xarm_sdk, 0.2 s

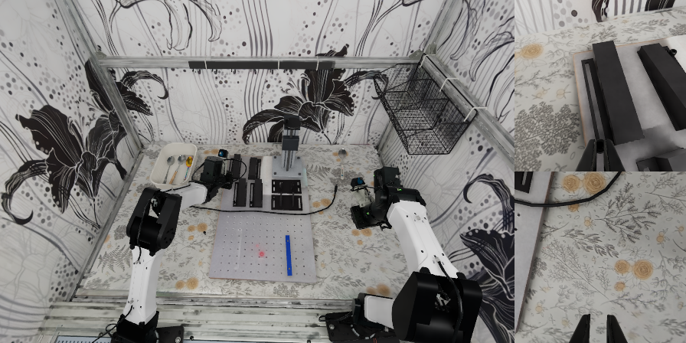R 262 -349 145, 33 5 -94, 14 -99 0, 13. L 566 81 53, 76 -26 -59, -33 -94 -1, 8. Camera -128 -11 869, 65 -3 -76, -7 -100 -2
right.set_servo_cartesian([261.9, -348.6, 145.1, 180.0, -19.7, 8.0])
right.set_gripper_position(117)
left.set_servo_cartesian([565.9, 80.6, 53.2, -179.0, -53.9, -20.1])
left.set_gripper_position(77)

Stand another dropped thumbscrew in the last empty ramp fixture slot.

right.set_servo_cartesian([261.7, -348.5, 145.0, 180.0, -19.7, 8.0])
right.set_gripper_position(114)
left.set_servo_cartesian([583.5, 80.3, 66.5, -180.1, -60.0, -16.2])
left.set_gripper_position(45)
